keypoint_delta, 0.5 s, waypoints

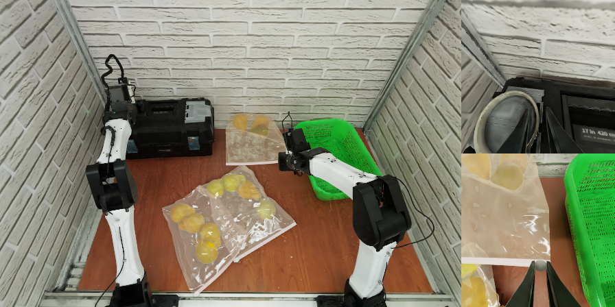R 218 781 597, 0 80 60, 100 -1 1, 16. L -384 678 794, -18 51 84, 98 0 20, 24. Camera 887, 0 77 63, 100 0 0

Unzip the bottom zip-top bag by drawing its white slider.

R499496492482501500522500500 L502473496503486508494486506
